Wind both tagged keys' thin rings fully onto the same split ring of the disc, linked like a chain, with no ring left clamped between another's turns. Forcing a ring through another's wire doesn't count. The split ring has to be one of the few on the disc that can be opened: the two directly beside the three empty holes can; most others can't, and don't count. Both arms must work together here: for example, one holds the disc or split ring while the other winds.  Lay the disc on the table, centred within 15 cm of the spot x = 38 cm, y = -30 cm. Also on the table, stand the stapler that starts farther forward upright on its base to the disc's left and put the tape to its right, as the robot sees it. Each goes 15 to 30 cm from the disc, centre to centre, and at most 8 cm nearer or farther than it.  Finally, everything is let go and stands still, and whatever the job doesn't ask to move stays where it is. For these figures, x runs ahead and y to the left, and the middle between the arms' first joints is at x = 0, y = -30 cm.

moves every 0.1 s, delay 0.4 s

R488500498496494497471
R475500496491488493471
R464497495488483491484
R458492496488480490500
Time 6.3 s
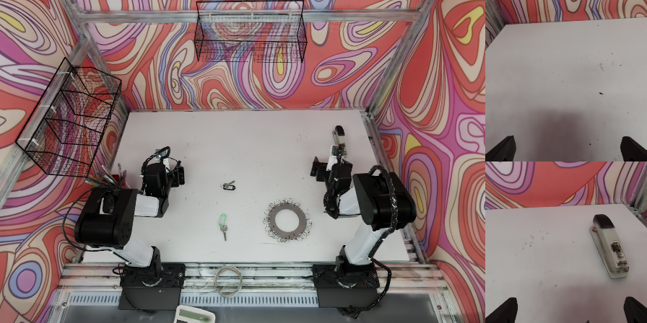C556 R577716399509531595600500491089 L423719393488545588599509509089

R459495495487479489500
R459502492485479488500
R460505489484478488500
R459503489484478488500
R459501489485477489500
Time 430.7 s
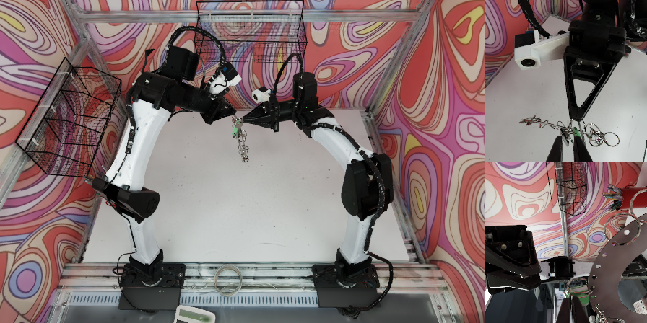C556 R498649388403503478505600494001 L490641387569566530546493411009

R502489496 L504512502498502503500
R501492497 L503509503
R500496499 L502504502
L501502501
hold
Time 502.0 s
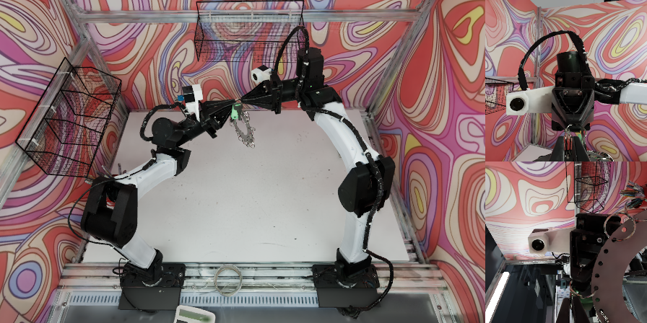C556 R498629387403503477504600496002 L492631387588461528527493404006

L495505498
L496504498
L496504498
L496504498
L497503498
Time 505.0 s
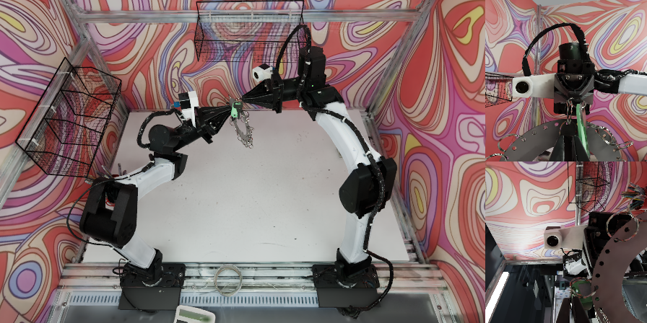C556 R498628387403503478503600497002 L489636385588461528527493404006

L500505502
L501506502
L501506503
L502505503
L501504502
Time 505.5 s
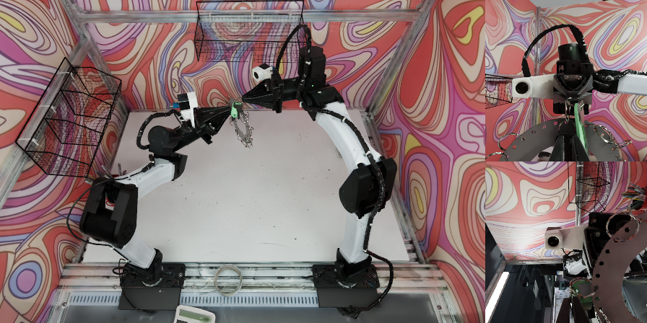C556 R498628387403503478503600498002 L489635385588461527527494404006

hold
hold
hold
L501498501498500507500
L503497501497500514500
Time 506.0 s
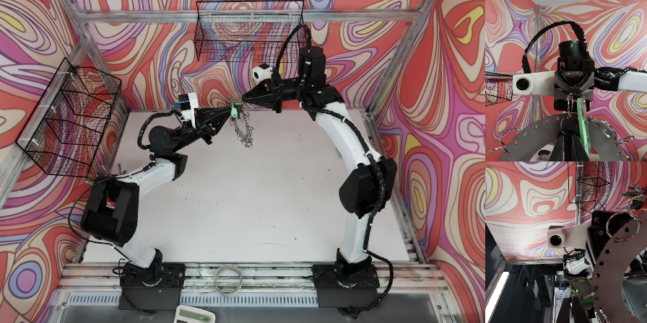C556 R498628387403503478503600498002 L489637386588461527527494404006

L504493500497501519500
L504483497499501522500
L504483495499501523500
L504492496496501524500
L504501497493501525500
L504506497491501526500
L502507495493501519500
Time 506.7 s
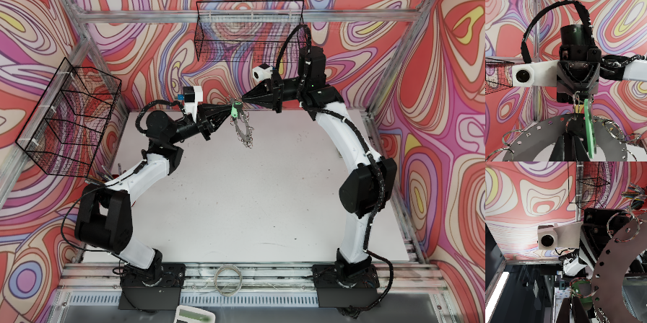C556 R498628387403503478503600498002 L490635387593478528527494404006

L501510494495502513500
L501517496495501508500
L502511497497501505500
L502501496
L502496497
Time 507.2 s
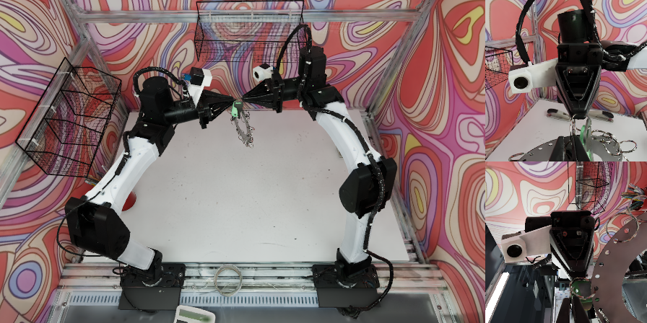C556 R498628387402503478503600497002 L491631387596502529529498404006

L501494498
L501492498
L501494499
L501496499
L501498499
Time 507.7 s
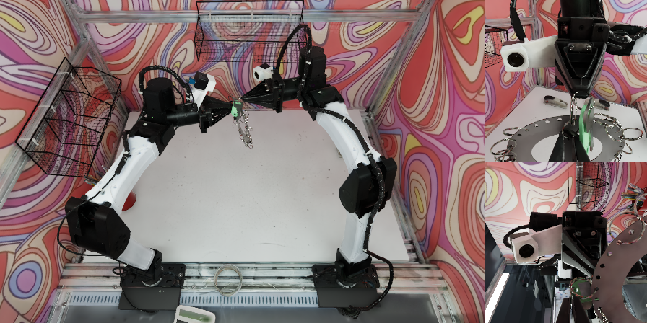C556 R498628387402503478503600497002 L491636387595510528529494404006

L501498499
L500498499
hold
hold
hold
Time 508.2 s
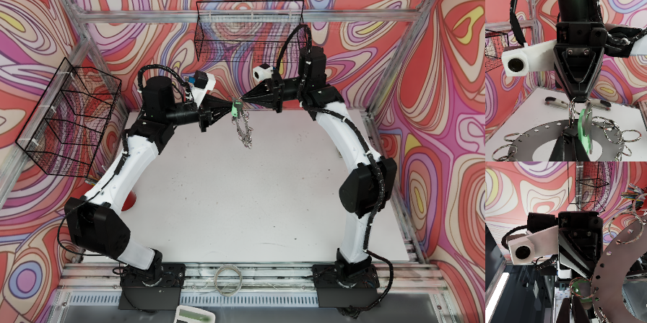C556 R498628387402503478503600497002 L491635387595509528529496404006

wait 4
L501497499
L502497498
L504497499
L505498500
L505499501
L505500503
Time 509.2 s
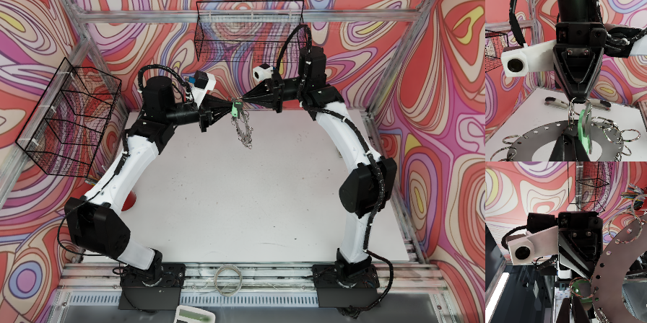C556 R498628387402503478503600497002 L491634387596509528529496404006

L505501503
L504502502
L503503502
L503503502
L503503502
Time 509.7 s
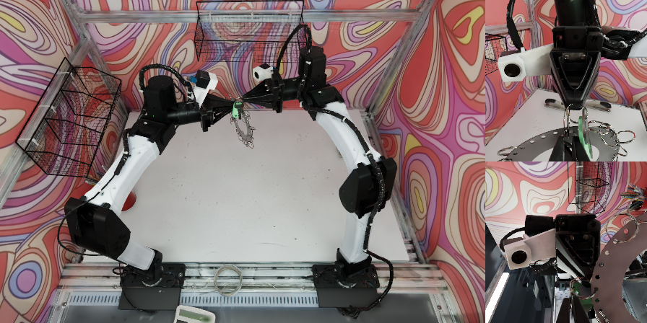C556 R498628387403503478503600497002 L492633386595509528529497404006

L503503502
L502503502
L502503502
L500502502
hold
hold
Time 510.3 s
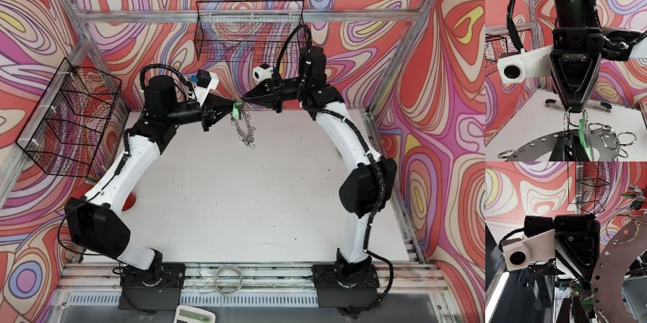C556 R498628387403503478503600497002 L493633387595509529529497404006

hold
hold
hold
hold
hold
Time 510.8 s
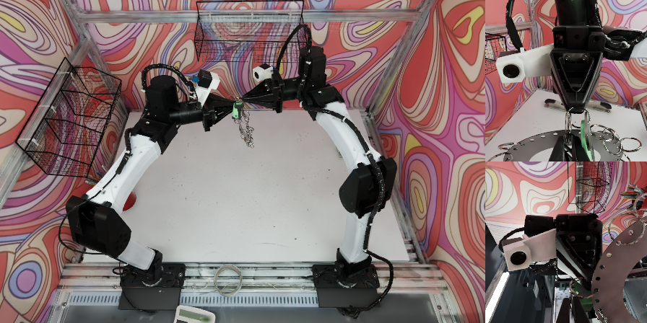C556 R498628387403503478503600497002 L493634387596509528529497404006

L500501499
L500502499
L500502499
L500502499
L500502499
L500502500
L500502500
L500502500
L500503500
L500503500
L500503500
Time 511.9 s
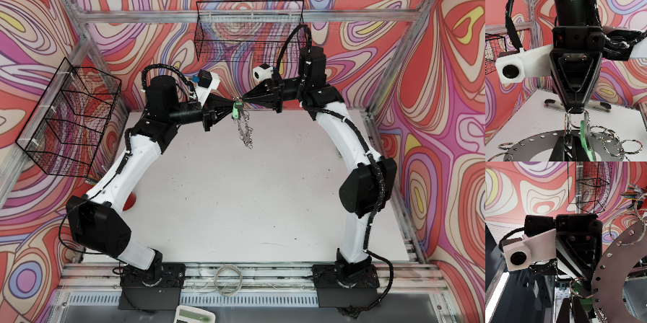C556 R498628387403503478503600497002 L493634387596509528528497404006

L500503500
L500502500
hold
hold
hold
